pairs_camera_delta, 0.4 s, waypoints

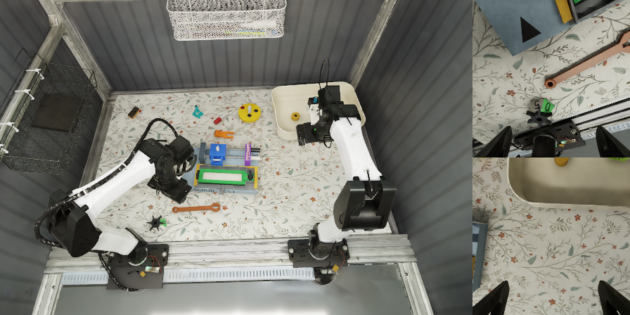R 263 -69 928, -2 16 99, 99 -14 4, 90. L -211 121 894, -4 54 84, 87 43 -23, 78. Camera 959, -3 -50 -86

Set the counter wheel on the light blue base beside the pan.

R: position x=+0 y=+0 z=+0 rotation rx=+0.1 ry=+0.0 rz=+0.0 grip=+1 | L: position x=-56 y=+48 z=-4 rotation rx=-7.8 ry=-0.6 rz=+4.8 grip=+1
